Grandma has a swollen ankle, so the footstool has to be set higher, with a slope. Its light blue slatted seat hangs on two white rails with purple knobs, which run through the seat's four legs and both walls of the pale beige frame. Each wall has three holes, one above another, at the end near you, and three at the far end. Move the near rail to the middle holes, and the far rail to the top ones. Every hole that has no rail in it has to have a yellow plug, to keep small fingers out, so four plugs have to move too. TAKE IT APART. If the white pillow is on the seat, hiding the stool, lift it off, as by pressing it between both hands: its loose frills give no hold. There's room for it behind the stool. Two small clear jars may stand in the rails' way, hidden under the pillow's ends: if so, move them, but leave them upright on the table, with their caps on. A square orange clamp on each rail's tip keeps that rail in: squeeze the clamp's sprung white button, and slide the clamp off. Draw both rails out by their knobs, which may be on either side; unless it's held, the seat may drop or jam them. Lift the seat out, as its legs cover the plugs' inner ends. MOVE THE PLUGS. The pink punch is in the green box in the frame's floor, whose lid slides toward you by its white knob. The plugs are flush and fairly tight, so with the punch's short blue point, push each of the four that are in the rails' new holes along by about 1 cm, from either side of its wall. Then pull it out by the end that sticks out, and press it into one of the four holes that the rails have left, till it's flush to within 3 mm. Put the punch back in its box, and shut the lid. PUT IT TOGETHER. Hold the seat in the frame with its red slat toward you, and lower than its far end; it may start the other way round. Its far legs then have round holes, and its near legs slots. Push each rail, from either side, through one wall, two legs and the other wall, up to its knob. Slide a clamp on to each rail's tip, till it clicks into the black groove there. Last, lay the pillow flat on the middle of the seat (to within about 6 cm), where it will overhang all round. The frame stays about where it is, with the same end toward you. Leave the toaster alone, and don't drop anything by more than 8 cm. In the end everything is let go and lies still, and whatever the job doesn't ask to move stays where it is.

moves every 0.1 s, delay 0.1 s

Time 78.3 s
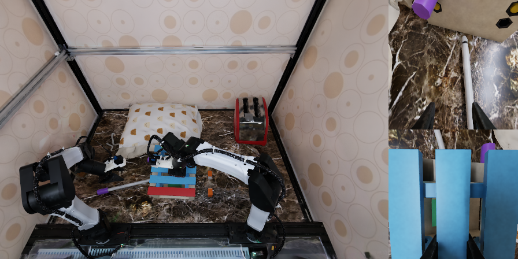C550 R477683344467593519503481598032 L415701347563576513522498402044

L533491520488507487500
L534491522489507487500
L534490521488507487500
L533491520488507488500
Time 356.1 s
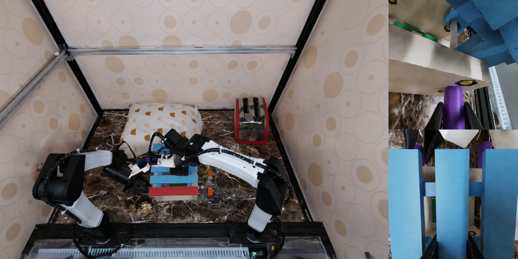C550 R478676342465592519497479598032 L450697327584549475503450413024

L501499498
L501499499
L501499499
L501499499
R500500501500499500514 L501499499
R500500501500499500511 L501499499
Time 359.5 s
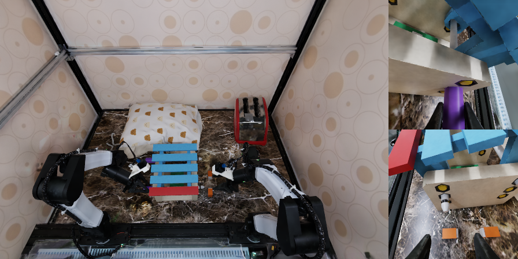C550 R522690333419558504506503600055 L451697327584548475503450413024

R500520497503496508500 L501499499
R500524494500497507500 L501499499
R500521492499497507500 L501499499
R499516493500497506500 L501499499
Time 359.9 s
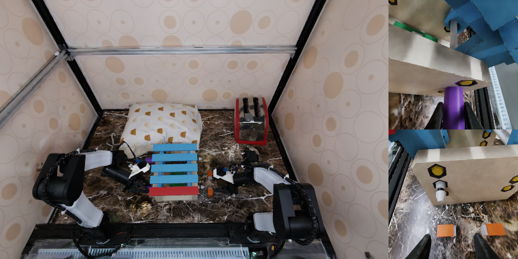C550 R523699334417556504505501600055 L451697327584548475503450413024

R499510493500497506500 L501499499
R498509492500497506500 L501499499
R499508491499498506500 L501499499
R499509489498498506500 L501499499
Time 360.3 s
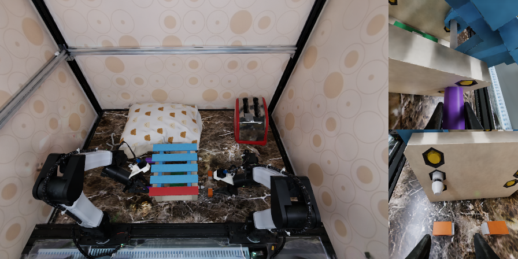C550 R523703334417555505504498600055 L451697327584548475503450413024

R499509489497498506500 L501499499
R498509489497498506500 L501499499
R498507489497498506500 L501499499
R498504489497498506500 L501499499
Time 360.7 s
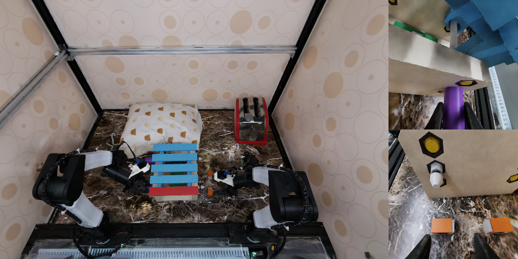C550 R524706334416554505504498600055 L451697327584548475503450413024

R497501489497498505500 L501499499
R497500489497498505500 L501499499
R497500488496498505500 L501499499
R497500488496498505500 L501499499
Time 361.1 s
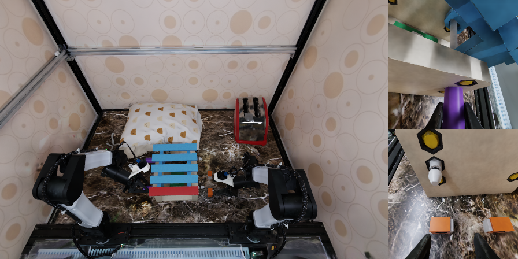C550 R524707335416554505504497600055 L451697327584548475503450413024

R497500488496498505500 L501499499
R498499490496499503500 L501499499
R499499494497500502500 L501499499
R500499497 L501499499
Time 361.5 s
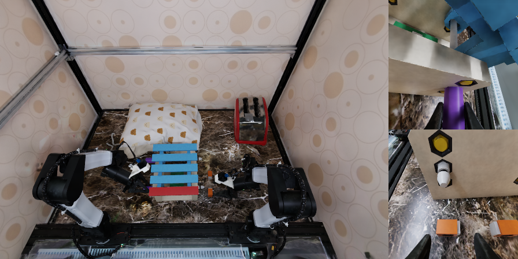C550 R523707332414550502503500600055 L451697327584548475503450413024

L501499499
L501499499
L501499499
L501499499
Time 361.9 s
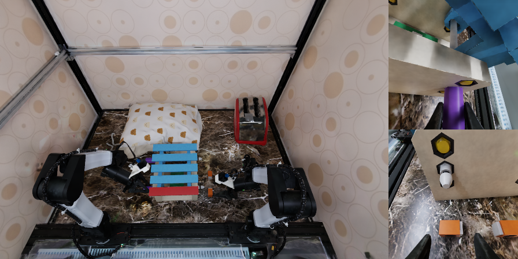C550 R523707331413550502503501600055 L451697327584548475503450414024

hold
R497505500 L501499499
R493510499
R494509500 L501499499
R493510503
R493509506 L501499499
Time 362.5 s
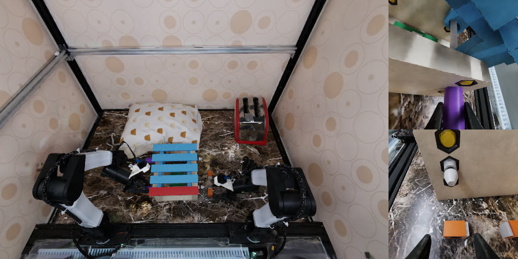C550 R522709330413550501503503600055 L451697327584548475503450414024

R492510504
R493509504
R493508505
R493508506
